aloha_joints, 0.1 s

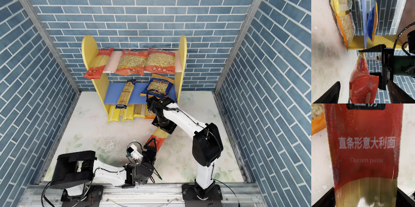R joints 36 106 93 -75 10 69, 303 -124 144, 12 -12 -99, -56 -83 3, 79. L joints -83 104 40 50 -66 -101, 202 -56 158, 96 -28 -10, 9 -5 100, 75. Camera -123 -65 881, 64 -1 -77, -1 -100 0
[-1.442, 1.807, 0.702, 0.867, -1.150, -1.767, 0.81, 0.621, 1.848, 1.622, -1.302, 0.178, 1.197, 0.86]

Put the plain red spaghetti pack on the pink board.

[-1.379, 1.866, 0.747, 0.902, -1.069, -1.741, 0.77, 0.620, 1.841, 1.621, -1.300, 0.176, 1.194, 0.42]
